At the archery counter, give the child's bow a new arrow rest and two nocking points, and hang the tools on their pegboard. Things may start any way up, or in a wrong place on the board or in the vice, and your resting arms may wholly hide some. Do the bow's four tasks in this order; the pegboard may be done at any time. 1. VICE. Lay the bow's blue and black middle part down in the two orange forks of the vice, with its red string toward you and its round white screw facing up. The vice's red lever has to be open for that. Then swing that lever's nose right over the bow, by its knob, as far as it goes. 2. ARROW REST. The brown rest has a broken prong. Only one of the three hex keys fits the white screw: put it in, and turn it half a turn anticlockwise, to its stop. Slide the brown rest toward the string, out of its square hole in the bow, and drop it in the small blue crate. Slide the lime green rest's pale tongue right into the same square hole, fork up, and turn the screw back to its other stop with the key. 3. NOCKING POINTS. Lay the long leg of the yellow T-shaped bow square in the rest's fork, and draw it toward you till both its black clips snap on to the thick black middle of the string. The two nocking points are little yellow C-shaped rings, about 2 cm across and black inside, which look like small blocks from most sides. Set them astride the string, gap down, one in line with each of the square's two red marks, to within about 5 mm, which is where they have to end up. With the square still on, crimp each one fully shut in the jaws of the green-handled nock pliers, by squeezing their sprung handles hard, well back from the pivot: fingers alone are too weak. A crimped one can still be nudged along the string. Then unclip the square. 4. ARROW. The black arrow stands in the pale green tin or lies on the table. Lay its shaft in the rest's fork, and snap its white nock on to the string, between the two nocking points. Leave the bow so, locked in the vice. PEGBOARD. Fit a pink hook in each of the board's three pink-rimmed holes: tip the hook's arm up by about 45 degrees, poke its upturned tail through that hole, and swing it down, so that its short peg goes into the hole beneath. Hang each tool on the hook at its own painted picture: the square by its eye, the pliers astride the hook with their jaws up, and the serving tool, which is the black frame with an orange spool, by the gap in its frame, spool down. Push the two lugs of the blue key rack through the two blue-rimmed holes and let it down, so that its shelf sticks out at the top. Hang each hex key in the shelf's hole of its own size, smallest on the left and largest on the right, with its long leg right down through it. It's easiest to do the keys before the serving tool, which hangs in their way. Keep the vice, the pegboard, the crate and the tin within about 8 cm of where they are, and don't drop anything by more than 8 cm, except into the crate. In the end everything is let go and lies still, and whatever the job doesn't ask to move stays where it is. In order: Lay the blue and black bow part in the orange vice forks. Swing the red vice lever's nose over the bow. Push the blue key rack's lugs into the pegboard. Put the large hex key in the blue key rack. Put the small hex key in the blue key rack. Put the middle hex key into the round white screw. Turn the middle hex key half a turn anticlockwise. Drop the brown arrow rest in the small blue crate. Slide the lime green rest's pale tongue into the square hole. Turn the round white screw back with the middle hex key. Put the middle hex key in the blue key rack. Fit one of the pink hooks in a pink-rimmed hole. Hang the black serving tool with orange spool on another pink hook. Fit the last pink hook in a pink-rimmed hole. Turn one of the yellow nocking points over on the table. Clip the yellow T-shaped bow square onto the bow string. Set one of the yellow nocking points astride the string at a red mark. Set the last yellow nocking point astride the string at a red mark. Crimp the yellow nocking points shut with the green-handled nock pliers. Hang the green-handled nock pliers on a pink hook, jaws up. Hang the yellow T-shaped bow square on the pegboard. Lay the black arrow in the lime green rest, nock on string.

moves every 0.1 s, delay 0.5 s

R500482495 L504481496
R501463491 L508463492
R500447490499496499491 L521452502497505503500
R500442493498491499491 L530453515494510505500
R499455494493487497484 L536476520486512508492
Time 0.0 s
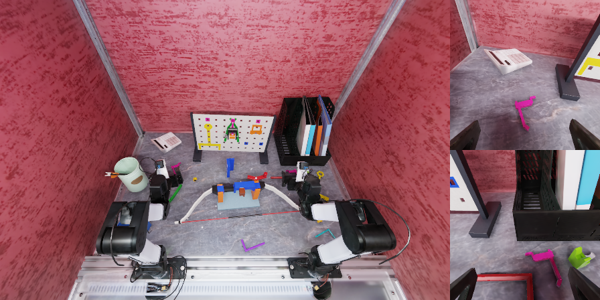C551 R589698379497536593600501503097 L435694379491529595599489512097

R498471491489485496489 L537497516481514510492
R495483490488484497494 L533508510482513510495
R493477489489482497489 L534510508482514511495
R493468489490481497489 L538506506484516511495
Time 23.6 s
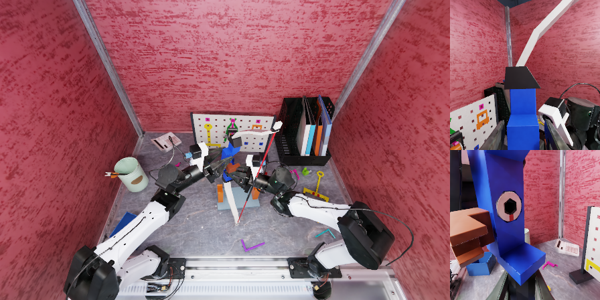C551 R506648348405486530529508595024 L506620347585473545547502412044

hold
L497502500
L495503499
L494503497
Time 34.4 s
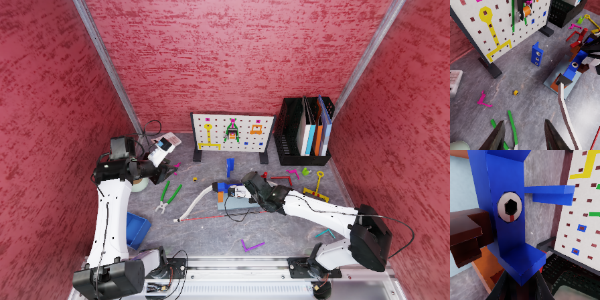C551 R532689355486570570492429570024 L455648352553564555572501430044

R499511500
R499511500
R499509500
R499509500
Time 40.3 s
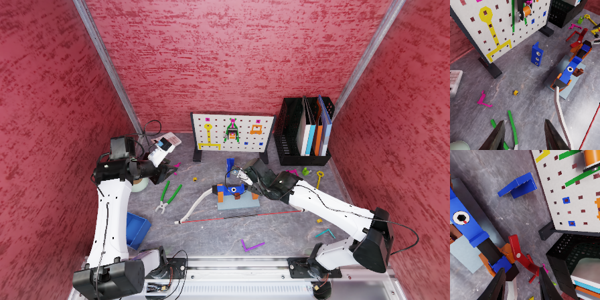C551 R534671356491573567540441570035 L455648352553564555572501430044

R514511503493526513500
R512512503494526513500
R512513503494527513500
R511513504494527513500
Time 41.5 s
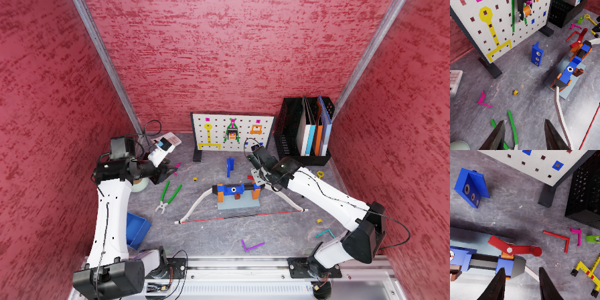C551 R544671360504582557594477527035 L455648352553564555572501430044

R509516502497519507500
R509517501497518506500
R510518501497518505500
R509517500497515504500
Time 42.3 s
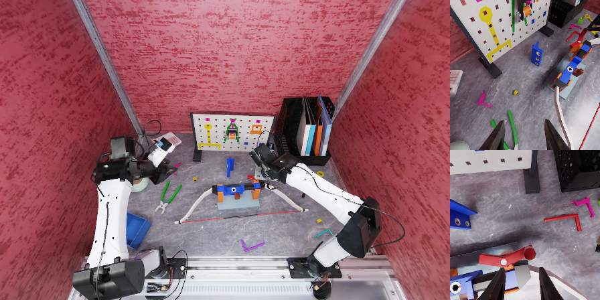C551 R548676363508585552599498487035 L455648352553564555572501430044

R505511498497503498500
R505509498498502498500
R505508498498501497500
R504507498498501498500
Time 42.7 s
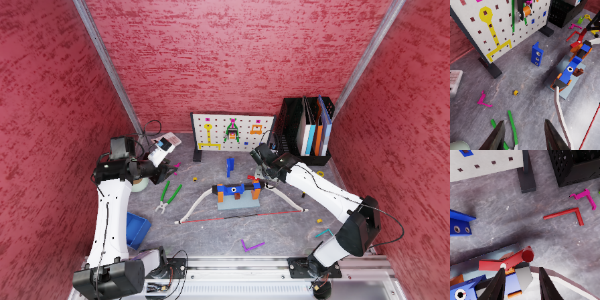C551 R549677363509586551598503478035 L455648352553564555572501430044

R503505499
R503502499
R502500500
hold
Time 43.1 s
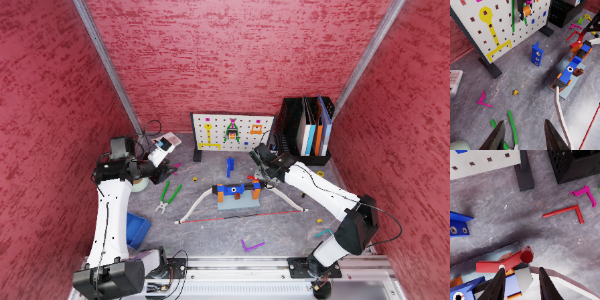C551 R549678363510586549597502476035 L455648352553564555572501430044

hold
hold
R501504503
R502509506
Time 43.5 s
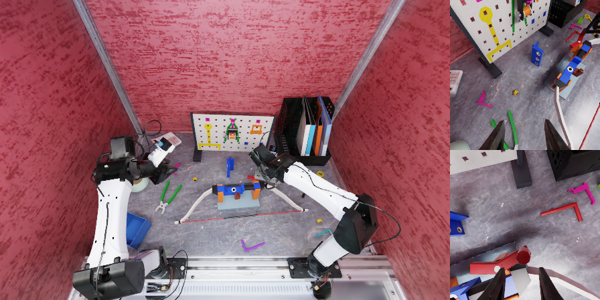C551 R550680363512587548597501476035 L455648352553564555572501430044

R501511507
R499507508
R496505508
R496505509502498501500
R497507509
R497506508
R496505507
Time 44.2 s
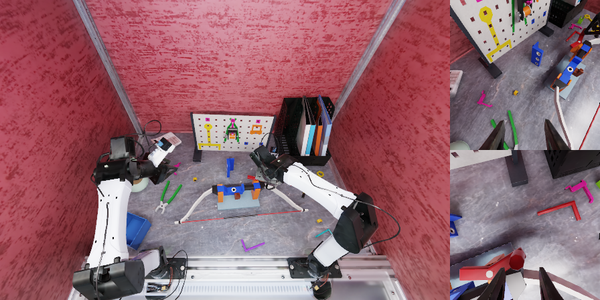C551 R552683363513588546597499474035 L455648352553564555572501430044

R496505508502498501500
R496504507
R496503506
R496501505
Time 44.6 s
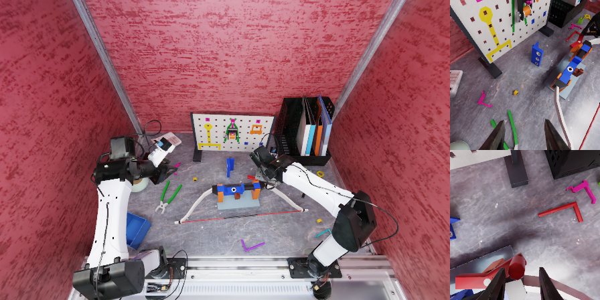C551 R552685365514588546596499474035 L455648352553564555572501430044

R496500504
R496500503
R497500502
R498500500
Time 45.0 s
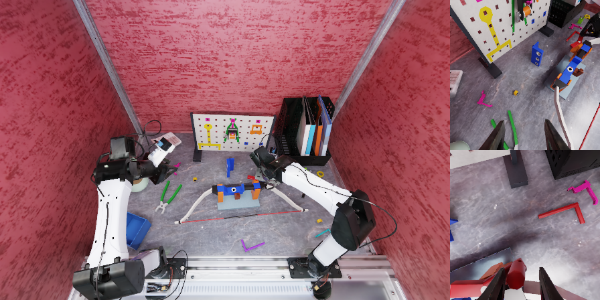C551 R552686366514587547596499473035 L455648352553564555572501430044

R499500500
hold
hold
R499500499500500500465
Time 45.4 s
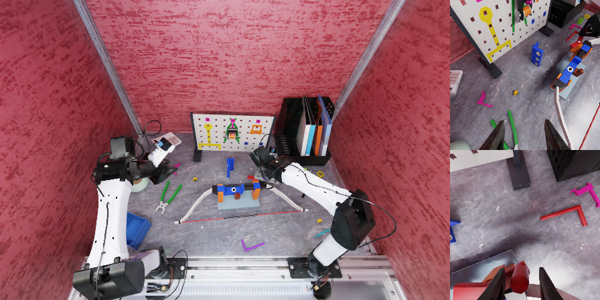C551 R551686367513587548597500475035 L455648352553564555572501430044

R499500499500500500465
R500500499500500500485
R501500499500500500484
R501500499500500500484
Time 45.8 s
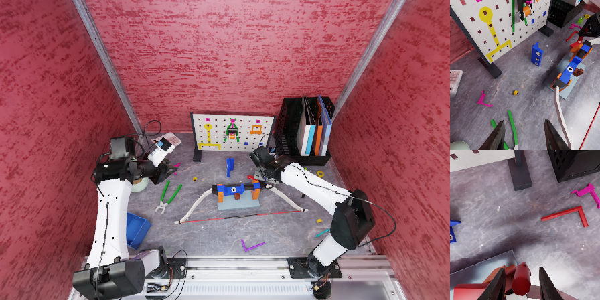C551 R551687367512587548597500475035 L455648352553564555572501430044

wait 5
R499500502500492500490
R498500505500484500490
R496500507499477500490
R495500508499474499490
R494500508499472499490
R493500508499471499490
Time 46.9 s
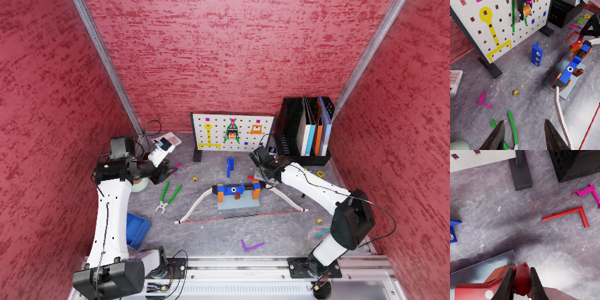C551 R551687367512587549597500476017 L455648352553564555572501430044

R492500508499470499490
R491499507499469499490
R491499507499469499490
R490499506499469500490
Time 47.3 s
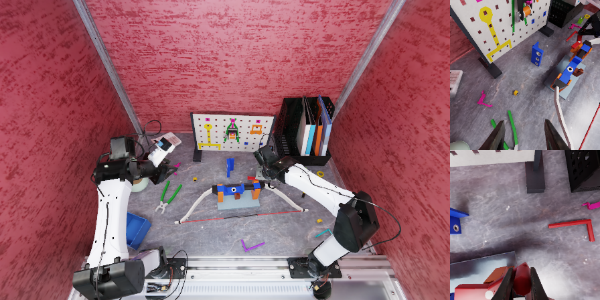C551 R550687369502586551600500495017 L455648352553564555572501430044

R489499505499469499490
R489499505499469499490
R489499504499469499490
R488499503499469499490
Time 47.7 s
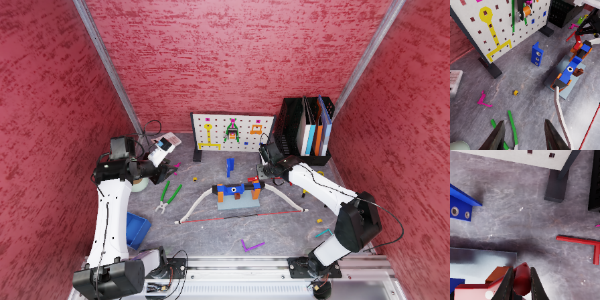C551 R548687371489586549598500522017 L455648352553564555572501430044

R488499502499469499490
R488499501499468499490
R488499501499468499490
R488499500499468499490
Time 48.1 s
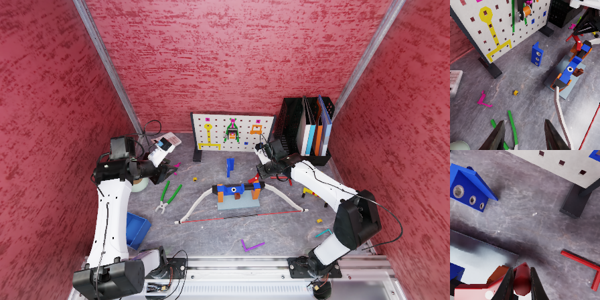C551 R545687373476586544588500548017 L455648352553564555572501430044

R488499499499469499490
R488499498500470499490
R488499497500470499490
R488499496500470499490
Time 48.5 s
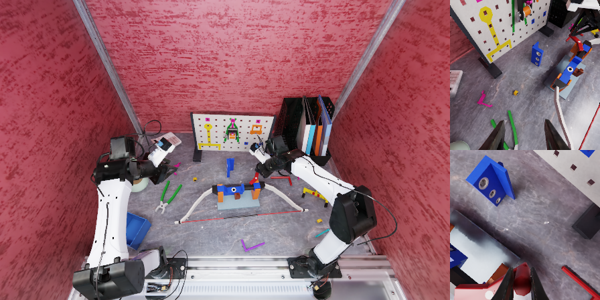C551 R542687374464586536571500571017 L455648352553564555572501430044

R489499496500469499490
R489499495500469499490
R490500494500471499490
R490500494500473499490
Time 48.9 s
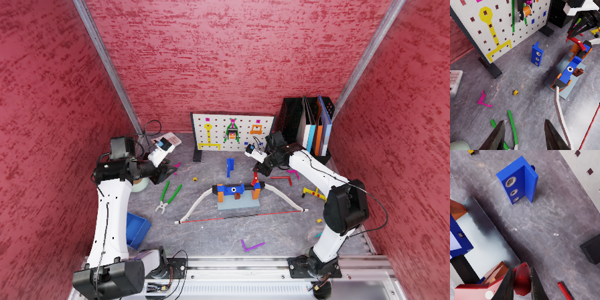C551 R539687374456587524548500588017 L455648352553564555572501430044

R492499494500477500490
R492499493500476500490
R492499493500475500490
R494500494500479500490
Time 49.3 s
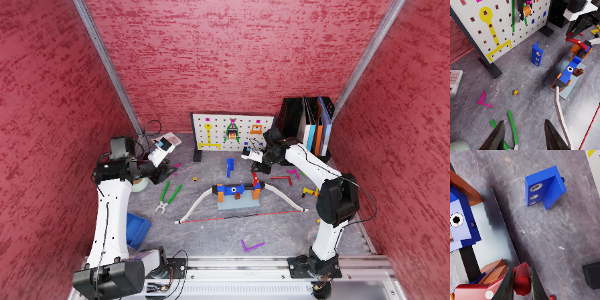C551 R536687373452587511522500598017 L455648352553564555572501430044

R497499496500487500490
R499499497500493500490
R498499498500494500490
R498499499501494501490
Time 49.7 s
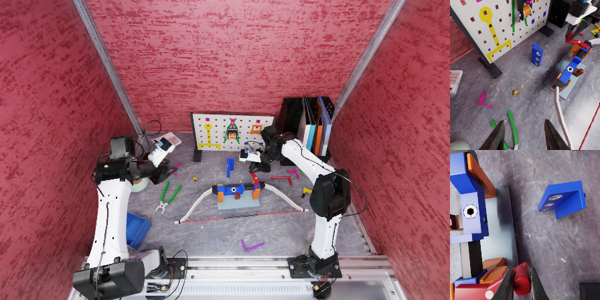C551 R534687372451587500499500600017 L455648352553564555572501430044

R498499500501494501514
R499499500501495501514
R498499499501496501512
R498499498
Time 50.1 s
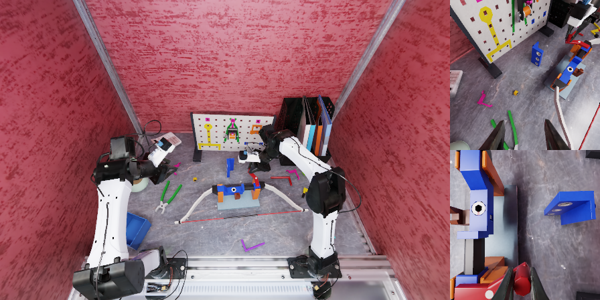C551 R533687372451587495490500600017 L455648352553564555572501430044

R498498499
R499498500498503501500
R499498500498503501500
R498499500498502501500
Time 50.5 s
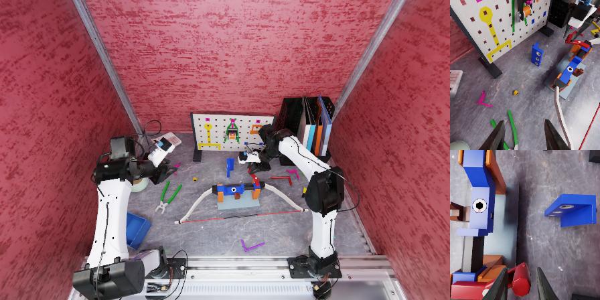C551 R533687372452587494484498599029 L455648352553564555572501430044

hold
hold
hold
hold
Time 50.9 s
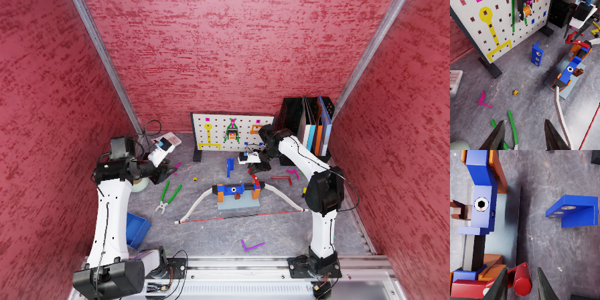C551 R533687372452587494483498598029 L455648352553564555572501430044

hold
R502498500
R503495500
R504493500
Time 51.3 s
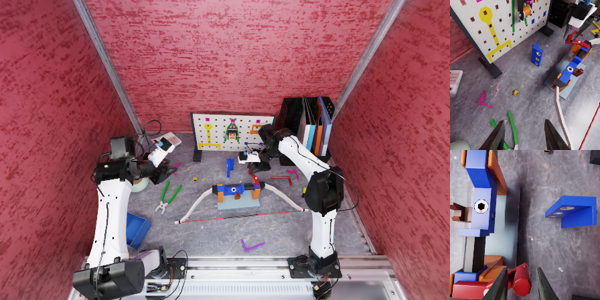C551 R533686372451587493484499599029 L455648352553564555572501430044

R504492499
R506493499
R507493500
R507492500
R507491500
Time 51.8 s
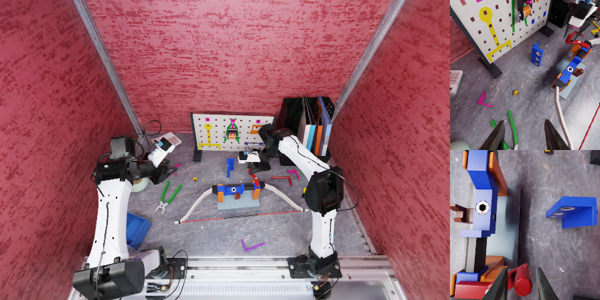C551 R533686372451587493484499599029 L455648352553564555572501430044

R507491500501499499500
R507490500
R502482503503505497500
R497476506504510495500
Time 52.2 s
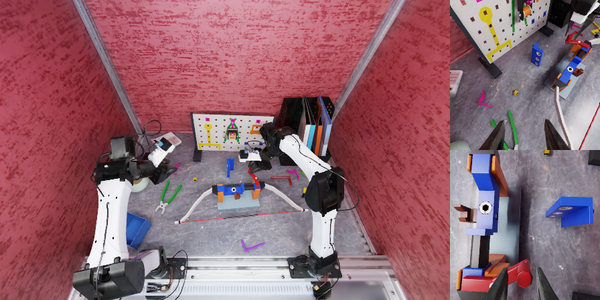C551 R534683371451587493485500599029 L455648352553564555572501430044

R493471508506517494500
R491467509507522493500
R491469508506526493500
R493465510508529494500
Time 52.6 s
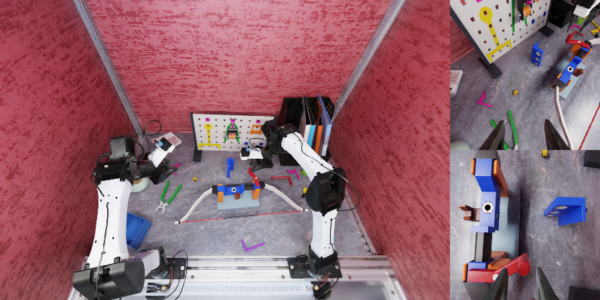C551 R534680372450587494486499599029 L455648352553564555572501430044

R495465512509530496500
R495466512510531497500
R493468514511532499500
R492470515512532500500
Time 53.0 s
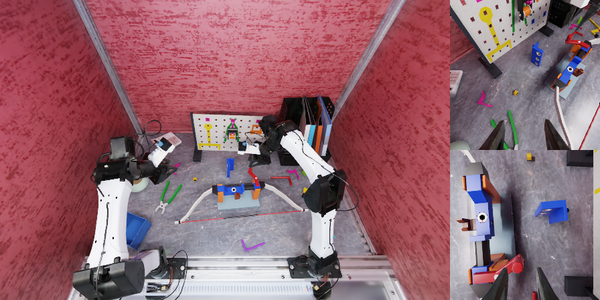C551 R531674374454589502500498600029 L455648352553564555572501430044

R492474516512532502500
R492476518513532503500
R491479519513532504505
R491485518512533505505
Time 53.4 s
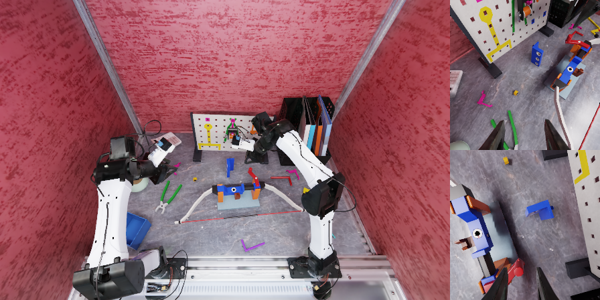C551 R527669375462591514526495597029 L455648352553564555572501430044

R490492517511533506500
R489497517511532506500
R489501517512532507500
R487505517513532508500
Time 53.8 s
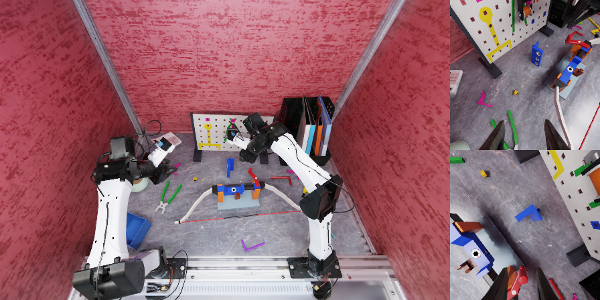C551 R523667377469591528551491586030 L455648352553564555572501430044

R488511516513531508500
R489510516514530509500
R490509516514528509500
R492509515514525509500
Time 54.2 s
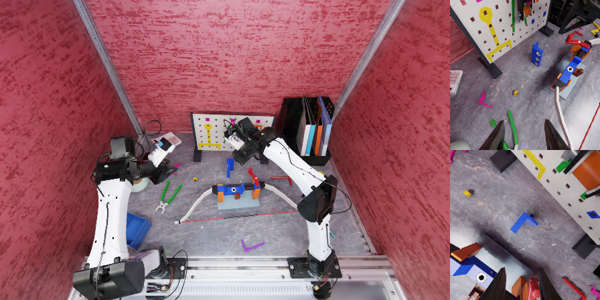C551 R518670378476589538572491568034 L455648352553564555572501430044

R493508514514522508500
R495509513513520507500
R496507512512518507500
R497508511512517506500
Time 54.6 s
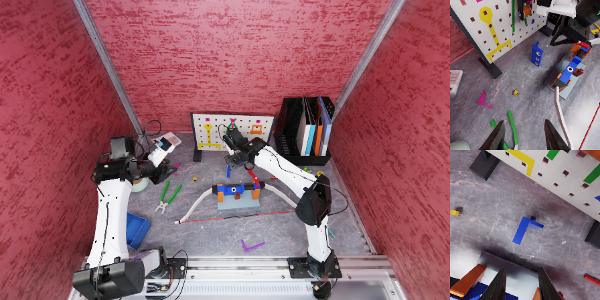C551 R513679378484588546588491547034 L455648352553564555572501430044

R498511509511515505500
R499511508510513504500
R499509508510511503500
R500506509510510503500
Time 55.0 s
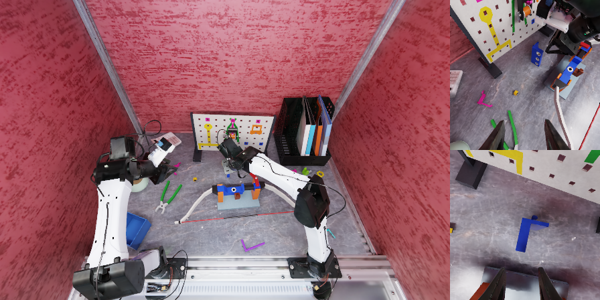C551 R511686378488585552595495530034 L455648352553564555572501430044

R501505508509509502500
R501505507509508501500
R502505507509508501500
R502506506508507501500
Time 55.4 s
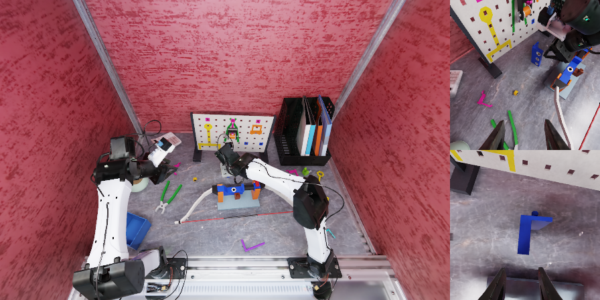C551 R510691378491583556598498519034 L455648352553564555572501430044

R503505507508507500500
R502501508508505500500
R502499508507504499500
R503498507507503499500
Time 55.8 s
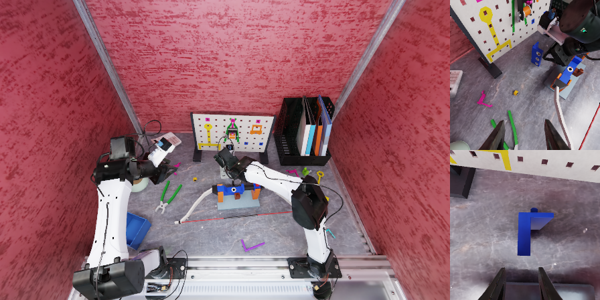C551 R509694378492581558599501513034 L455648352553564555572501430044

R503497507507503499500
R503497507507503498500
R503497507507503498500
R503496506506503499500
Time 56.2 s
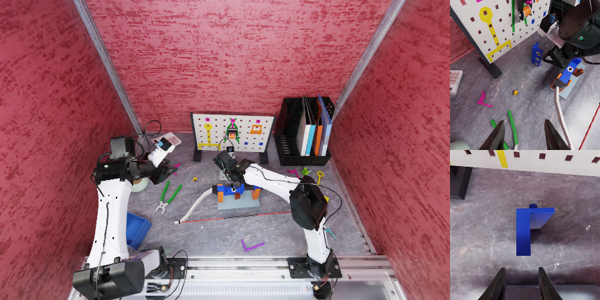C551 R509696377493580559600502510034 L455648352553564555572501430044

R502498504504502499500
R502498503
R501497502
hold
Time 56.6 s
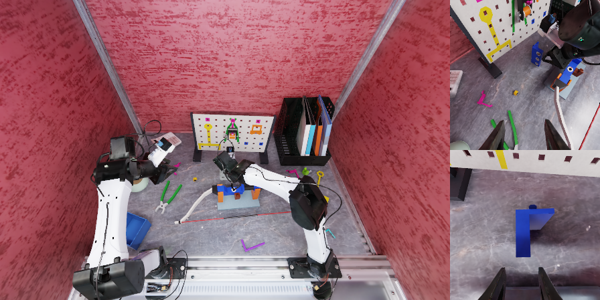C551 R509696378493579561600502509034 L455648352553564555572501430044

hold
hold
R499505504499498499500
R499510508499497499500
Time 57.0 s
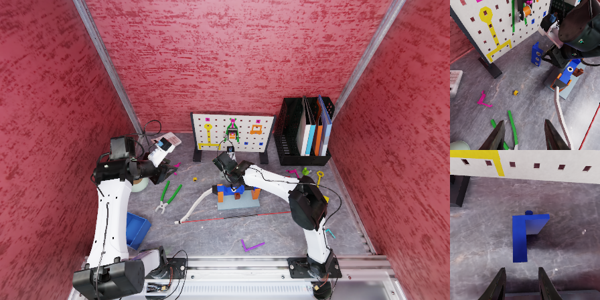C551 R510696379495577564600500507034 L455648352553564555572501430044

R499511509499497499500
R497513510499497499500
R498512510499497500500
R498509510
R498507510
R497507509
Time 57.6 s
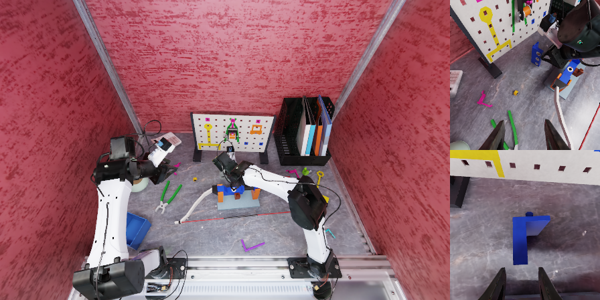C551 R509697380496576564600500507034 L455648352553564555572501430044

R497508509
R497508509
R497506510
R497503508
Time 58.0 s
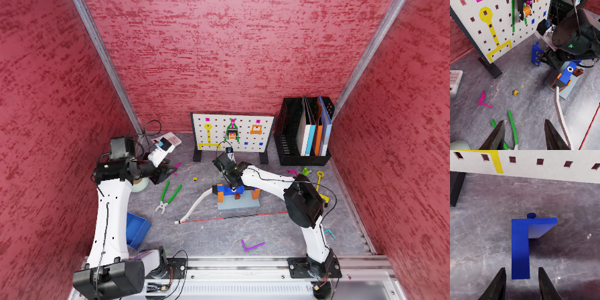C551 R509700382496576564600498508034 L455648352553564555572501430044

R496500507
R496498506
R495497505
R496498505
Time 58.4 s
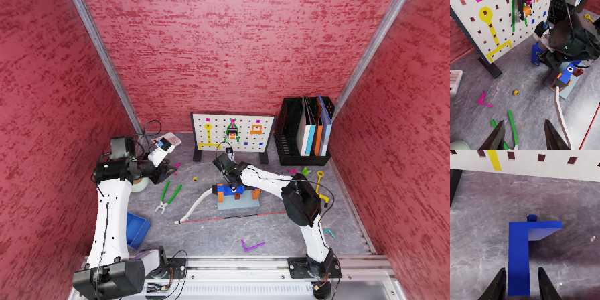C551 R509703383496577564600498508034 L455648352553564555572501430044

R496498505
R497498505
R498498503
R498499501
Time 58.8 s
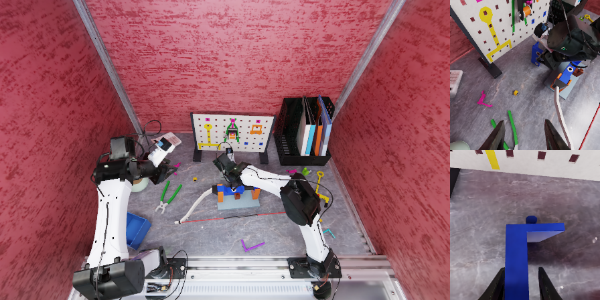C551 R510704384496577564600498508034 L455648352553564555572501430044

hold
R499500500500500500466
R500500500500500500466
R500500500500500500487
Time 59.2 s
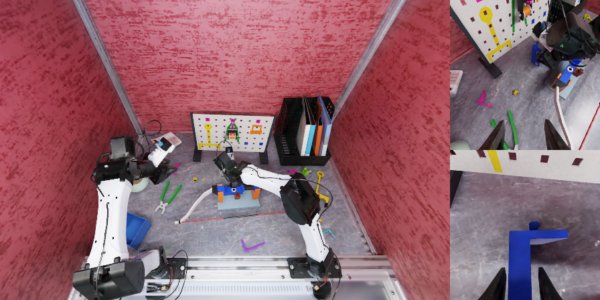C551 R509703385495577564600499510034 L455648352553564555572501430044

R500500499500500500487
R500500499500500499487
hold
hold
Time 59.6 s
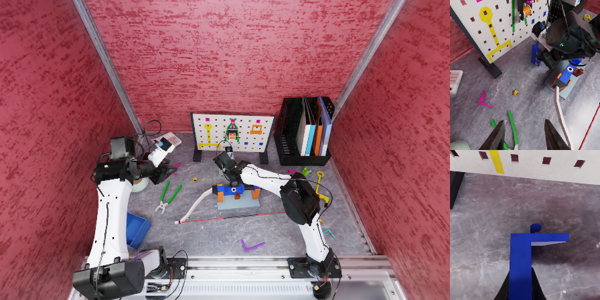C551 R508703385494577563599499510013 L455648352553564555572501430044

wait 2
R501489499500501500490
R501477499
R499463495501503507490
R497452490503504513490
R502446487504507520490
R507438487505510526490
R511441490504512529490
R512448495504514531490
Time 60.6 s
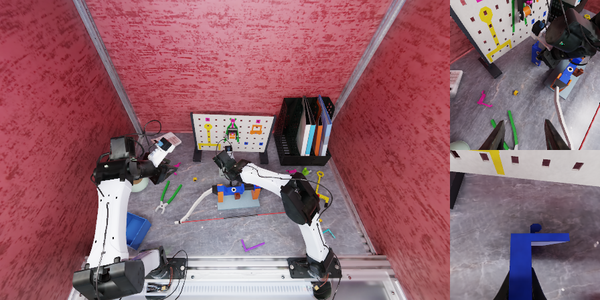C551 R508701385494578563599499510014 L455648352553564555572501430044

R516459500502514531490
R520466502501515531490
R521469505501514531490
R519468506501514532490
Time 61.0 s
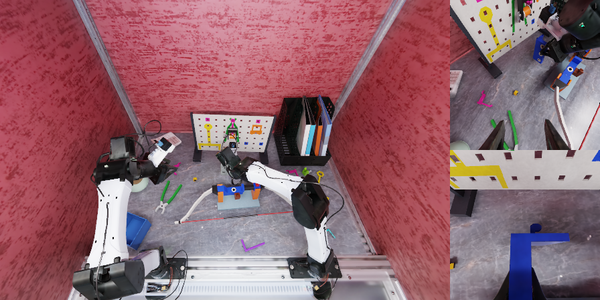C551 R509690382488576564599512505014 L455648352553564555572501430044

R517468507501512533490
R516469508502511534490
R515471509502509534490
R513472510502508535490
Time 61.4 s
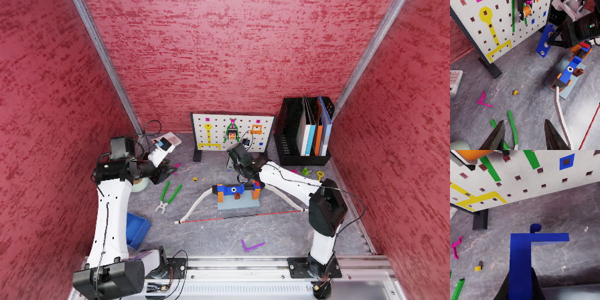C551 R516683382479572566593535491014 L455648352553564555572501430044

R511472512503505535490
R511472513504503536490
R511472514506500536490
R512471515508498536490
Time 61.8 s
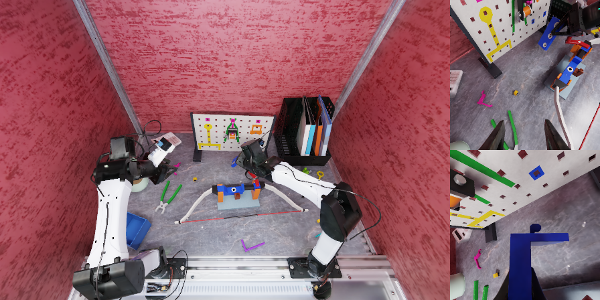C551 R524680384471569567579556476014 L455648352553564555572501430044

R512471515510496534490
R511469514513494532490
R509470513515492528490
R508475511516491524490
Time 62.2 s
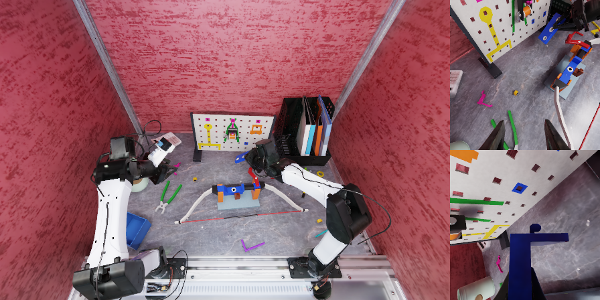C551 R531681388460562567559574467014 L455648352553564555572501430044

R507481509515491520490
R507486506515491517490
R506486503515491515490
R505484502516491514490
